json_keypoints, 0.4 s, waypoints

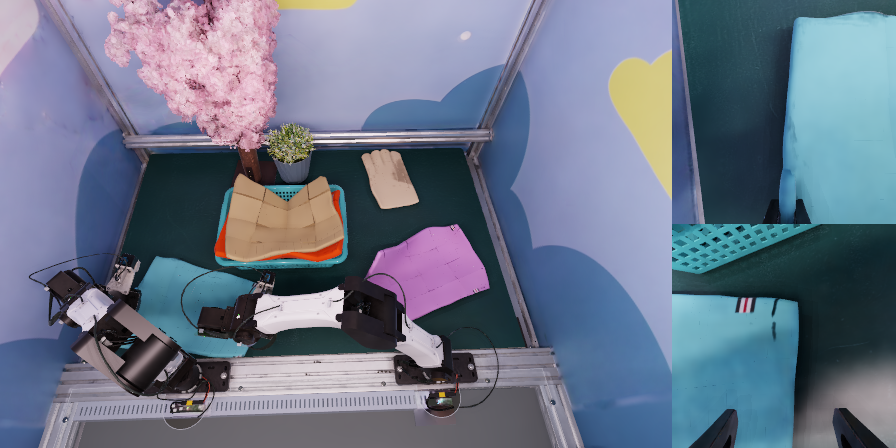R 137 134 65, 50 7 -87, -26 -94 -22, 64. L 195 470 57, 51 5 -86, -18 -97 -16, 9. Camera -189 -40 984, 54 -3 -84, -4 -100 1
{"right": {"points": [77.0, 126.4, 168.7, 147.3, 173.8, 74.0, 125.9, 94.8, 55.8]}, "left": {"points": [134.2, 464.3, 159.8, 192.4, 456.3, 54.2, 197.6, 484.6, 59.0]}}

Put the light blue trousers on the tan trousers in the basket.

{"right": {"points": [75.2, 132.7, 158.4, 149.4, 183.3, 68.2, 129.8, 103.2, 47.2]}, "left": {"points": [134.1, 464.3, 159.8, 193.2, 460.7, 54.9, 196.8, 480.1, 58.2]}}
